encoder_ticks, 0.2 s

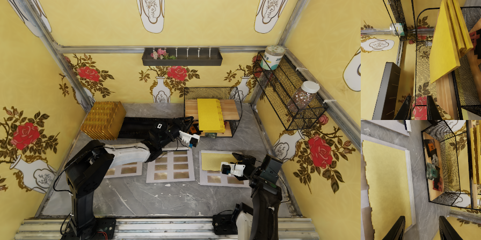R joints -33 43 21 -24 -44 -105, 241 -324 120, 79 31 -54, 60 -15 79, 43. L joints -46 116 70 48 5 90, 400 -131 222, 63 -78 1, 2 0 -100, 18. Camera -76 -70 799, 64 -1 -77, -3 -100 -1
1676,2538,2284,1776,1553,858,43,1521,3373,2842,2593,2105,3076,18

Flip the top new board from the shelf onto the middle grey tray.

1676,2538,2284,1776,1553,858,44,1527,3446,2873,2642,2107,3075,19
